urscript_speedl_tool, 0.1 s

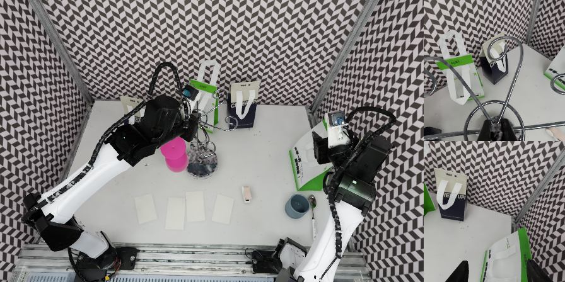R 344 574 416, -2 35 94, 95 -27 12, 52. L -33 575 476, 51 43 74, 81 5 -58, 12. Camera 970, 2 83 55, 100 -3 0

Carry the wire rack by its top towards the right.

speedl(in_tool([0.000, 0.000, 0.000, 0.00, 0.00, 0.00]), a=5) # right
rq_move(112) # right
speedl(in_tool([0.047, 0.083, 0.087, -0.19, 0.03, 0.08]), a=5) # left
rq_move(255) # left
